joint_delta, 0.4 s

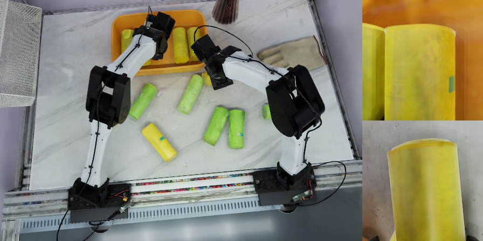R joints 31 116 80 -38 23 107, 401 -139 36, 39 -21 -90, -91 -21 -35, 70. L joints -27 143 119 -49 -30 -17, 522 131 25, 45 34 -83, -1 -92 -38, 39. Camera -45 31 909, 30 -2 -95, -9 -100 -1

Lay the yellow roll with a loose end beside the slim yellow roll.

R499515504495500499460 L509488491503514512517
